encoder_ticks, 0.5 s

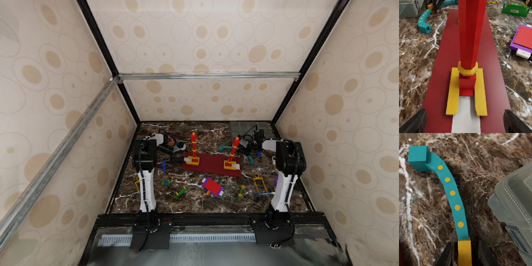R joints -1 120 72 -17 -33 -53, 454 -229 22, 37 54 -75, 85 -53 3, 25. L joints 1 131 91 -64 61 106, 380 156 61, -13 -87 -48, -99 14 1, 81. Camera -126 71 897, 65 -2 -76, -2 -100 0
2039,3419,2869,1855,1668,1443,25,2058,3536,3079,1325,2738,3254,81

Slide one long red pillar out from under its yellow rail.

2021,3367,2842,1817,1664,1413,26,2068,3522,3086,1305,2712,3273,82
